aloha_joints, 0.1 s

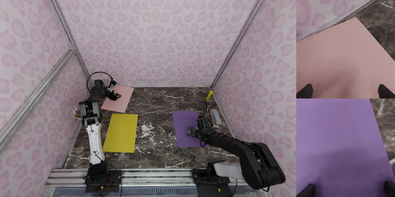R joints 9 74 22 -6 12 18, 274 -296 16, 54 -11 -83, -20 -98 0, 88. L joints 11 145 119 -27 39 40, 618 325 50, 57 -52 -63, -67 -75 1, 88. Camera -114 64 847, 65 -2 -76, -1 -100 1
[0.198, 2.534, 2.078, -0.480, 0.682, 0.705, 0.99, 0.153, 1.292, 0.380, -0.099, 0.208, 0.309, 0.99]

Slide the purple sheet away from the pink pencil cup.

[0.198, 2.534, 2.078, -0.480, 0.682, 0.705, 1.00, 0.150, 1.178, 0.399, -0.341, 0.192, 0.305, 1.00]
